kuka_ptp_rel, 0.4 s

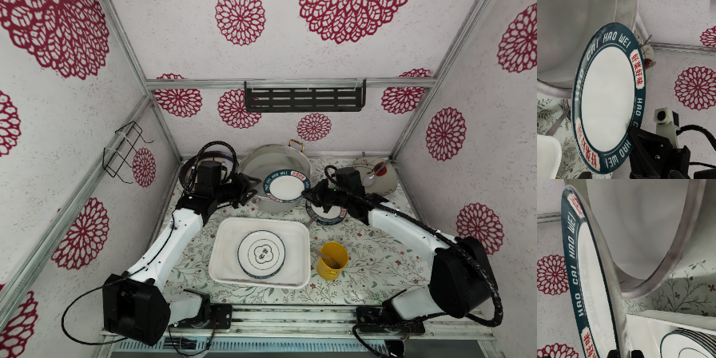R joints 26 87 61 -10 -25 77, 358 -48 203, 48 71 -51, -33 -40 -86, 5. L joints -12 73 61 -20 35 -71, 340 129 268, 55 -71 -43, 26 -34 90, 41. Camera -122 61 857, 64 3 -76, 2 -100 -2

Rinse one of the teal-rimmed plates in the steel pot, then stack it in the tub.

R: PTP_REL {A1 0.12, A2 0.03, A3 0.12, A4 0.03, A5 0.18, A6 -0.29}
R: GRIP(0.0)
L: PTP_REL {A1 -0.17, A2 0.05, A3 0.15, A4 -0.04, A5 0.02, A6 0.21}
L: GRIP(40.0)
